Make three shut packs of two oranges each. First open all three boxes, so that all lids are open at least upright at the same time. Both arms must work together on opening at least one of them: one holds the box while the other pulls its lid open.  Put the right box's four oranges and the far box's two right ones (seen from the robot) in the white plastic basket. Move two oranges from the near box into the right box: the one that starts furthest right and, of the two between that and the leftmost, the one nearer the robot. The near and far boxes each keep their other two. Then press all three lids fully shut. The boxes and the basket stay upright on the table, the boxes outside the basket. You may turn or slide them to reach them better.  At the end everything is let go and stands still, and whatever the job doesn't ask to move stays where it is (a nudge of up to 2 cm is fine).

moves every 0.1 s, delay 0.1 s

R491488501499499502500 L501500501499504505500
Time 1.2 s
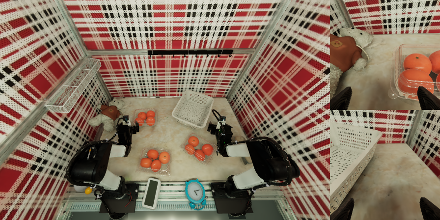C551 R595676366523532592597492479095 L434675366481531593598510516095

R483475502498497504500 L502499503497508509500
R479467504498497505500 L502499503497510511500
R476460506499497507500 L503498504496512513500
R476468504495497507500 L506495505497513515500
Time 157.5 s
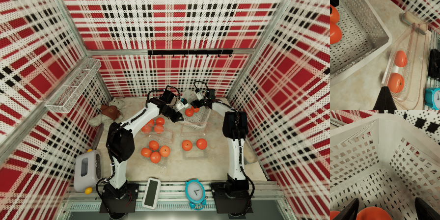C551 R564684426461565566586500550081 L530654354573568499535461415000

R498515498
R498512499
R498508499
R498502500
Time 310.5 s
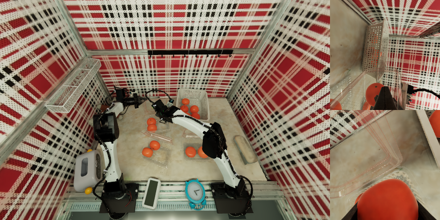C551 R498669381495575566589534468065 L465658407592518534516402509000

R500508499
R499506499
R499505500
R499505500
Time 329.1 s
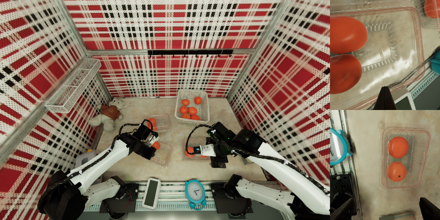C551 R557655301486598514500486599094 L483677306541591499579464451000

L496518495
L496517495498499503500
L496514495498499503500
L496511497
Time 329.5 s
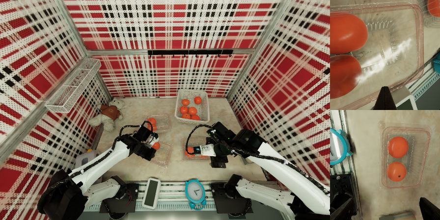C551 R557655301486598514500486599094 L483679306541591499580464451000

L496510497
L496510496499500503500
L496510496498500503500
L496511495498500503500
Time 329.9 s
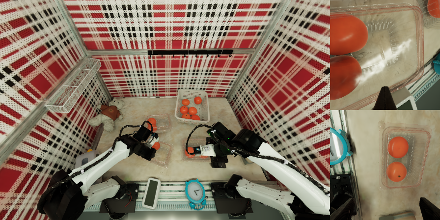C551 R557655301486598514500486599094 L483680306541591500580464451000

L496509496498500502500
L496508496
L496507497
L496507496498500502500
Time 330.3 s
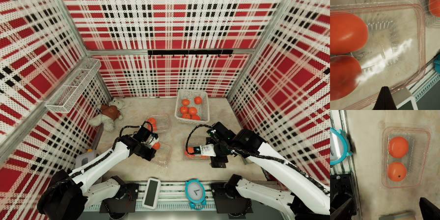C551 R557655301486598514500486599094 L483680306541591500580464451000

L496507496498500503500
L496491496498500503540
L495475495498500503540
L486458490498499504540
L479447483498499503540
L475439478499499502540
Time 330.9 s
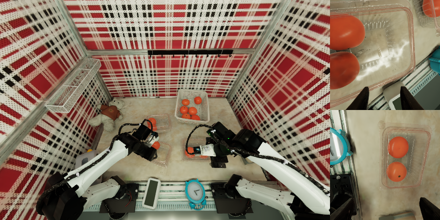C551 R557655301486598514500486599094 L483672305541591500580464451056

L472439474498500502528
L477462477495501503512
L484483482494501504505
L491499486494502503500
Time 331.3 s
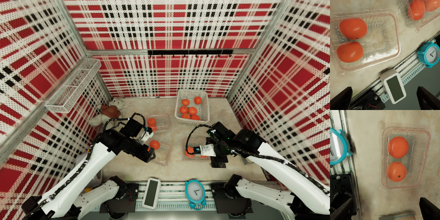C551 R557655301486598514500486599094 L477655301541591503580465451093

L495500491496502502500
L498498495
L499498496
L499497498
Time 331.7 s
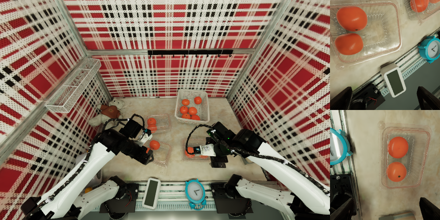C551 R557655301486598514500486599094 L475655298539592499581466452093

L500497500
L501497501
L502498501
L501499501
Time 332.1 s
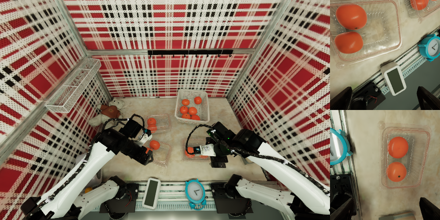C551 R557655301486598514500486599094 L475655298538592498580466451093

hold
hold
hold
hold
